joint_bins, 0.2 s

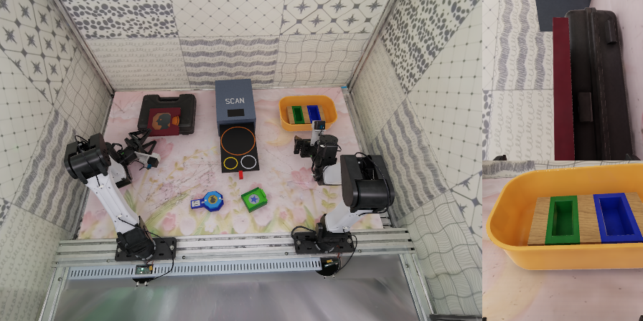R joints -2 90 23 44 -6 2, 389 -303 81, 91 7 -42, 4 -100 -7, 90. L joints 24 126 40 78 65 98, 423 332 72, 76 -65 -6, -6 3 -100, 76. Camera -187 -10 941, 49 -2 -87, -4 -100 0

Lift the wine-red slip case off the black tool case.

128 128 128 128 128 128 255 123 131 132 127 123 127 214
